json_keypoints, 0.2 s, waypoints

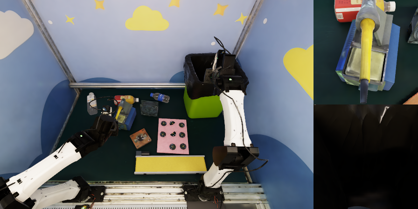R 463 -349 409, 84 -17 -51, -19 -98 3, 25. L 298 172 218, 81 -3 -59, -5 -100 -1, 46. Camera -121 -53 879, 64 -2 -77, -1 -100 1
{"right": {"points": [362.4, -328.7, 470.4, 467.7, -327.3, 408.5, 459.2, -371.7, 409.6]}, "left": {"points": [201.0, 175.7, 288.0, 296.6, 139.0, 217.3, 299.8, 204.5, 218.2]}}

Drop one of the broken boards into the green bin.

{"right": {"points": [384.9, -333.6, 489.8, 496.2, -336.5, 441.8, 489.9, -370.7, 441.9]}, "left": {"points": [200.9, 175.6, 288.1, 296.6, 139.5, 217.5, 299.8, 204.1, 218.4]}}
